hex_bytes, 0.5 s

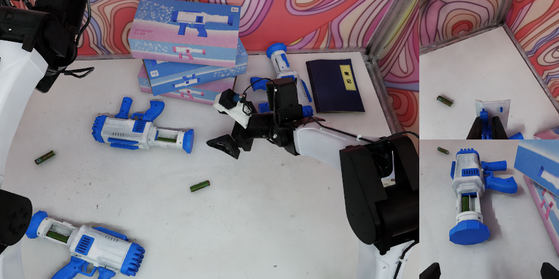R 30 712 434, -85 47 26, 29 1 96, 92. L -335 528 456, -58 71 40, 41 -17 89, 11. Camera 795, 1 87 49, 100 -2 0

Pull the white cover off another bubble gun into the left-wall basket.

7AD9A76B1615756931007AF67988C38069B292CFFF
